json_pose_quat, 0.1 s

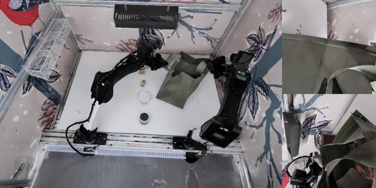R 365 -351 333, 80 37 -48, -32 -40 -86, 6. L 451 -146 212, 23 -88 -42, -2 -43 90, 10. Camera -190 -19 944, 49 3 -87, 5 -100 0
{"right": {"position": [0.365, -0.351, 0.333], "rotation": [0.398, -0.773, 0.375, -0.322], "gripper": 0.006}, "left": {"position": [0.451, -0.146, 0.212], "rotation": [0.529, 0.841, 0.051, 0.103], "gripper": 0.010}}

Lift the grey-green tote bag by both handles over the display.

{"right": {"position": [0.360, -0.342, 0.385], "rotation": [0.533, -0.714, 0.347, -0.293], "gripper": 0.000}, "left": {"position": [0.444, -0.145, 0.292], "rotation": [0.549, 0.824, 0.062, 0.125], "gripper": 0.000}}
